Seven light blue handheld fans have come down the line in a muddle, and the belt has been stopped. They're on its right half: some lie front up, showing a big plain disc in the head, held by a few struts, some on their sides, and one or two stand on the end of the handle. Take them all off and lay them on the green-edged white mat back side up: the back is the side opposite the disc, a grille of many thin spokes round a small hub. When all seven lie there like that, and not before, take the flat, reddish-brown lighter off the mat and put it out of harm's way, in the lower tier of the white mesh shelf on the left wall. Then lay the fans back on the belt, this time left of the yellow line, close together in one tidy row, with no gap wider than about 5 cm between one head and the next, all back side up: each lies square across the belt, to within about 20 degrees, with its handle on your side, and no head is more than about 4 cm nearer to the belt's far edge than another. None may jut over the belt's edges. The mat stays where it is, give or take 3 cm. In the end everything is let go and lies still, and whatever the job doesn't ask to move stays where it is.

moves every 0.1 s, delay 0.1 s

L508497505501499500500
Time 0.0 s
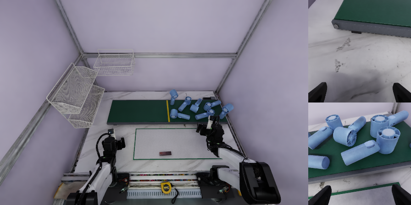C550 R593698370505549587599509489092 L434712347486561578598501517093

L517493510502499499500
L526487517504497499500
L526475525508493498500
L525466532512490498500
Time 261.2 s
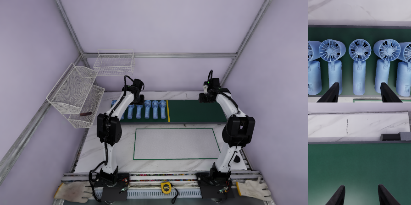C550 R593678412499585552600500502050 L471680405501591541600498502056

L497491483495500502500
L498490487497500501500
L499489491
L500488492
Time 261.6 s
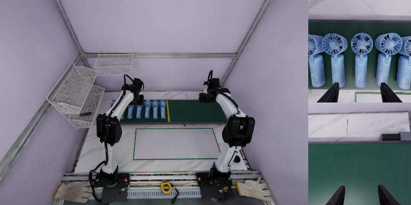C550 R593678412499585552600500502050 L471680402500593537600499502056

L500488494
L500489496
L499491498
L499494499
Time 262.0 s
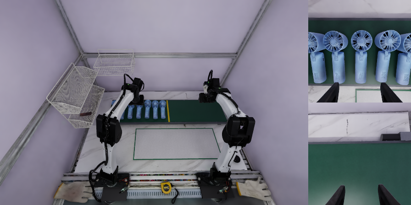C550 R593678412499585552600500502050 L471678401500593536600500502056

L499498500
hold
hold
hold
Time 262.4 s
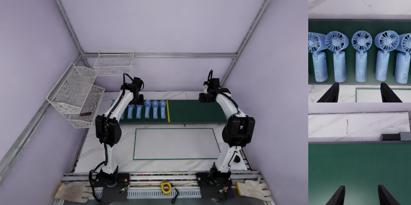C550 R593678412499585552600500502050 L471677400500593537600500502056

hold
hold
hold
hold
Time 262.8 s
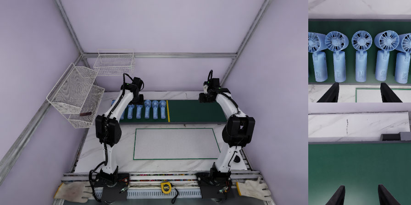C550 R593679412499585552600500502050 L471677400500593537600500502056

hold
hold
hold
hold
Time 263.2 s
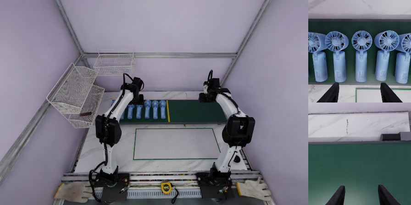C550 R593679412499585552600500502050 L471677400500593537600500502056

hold
hold
hold
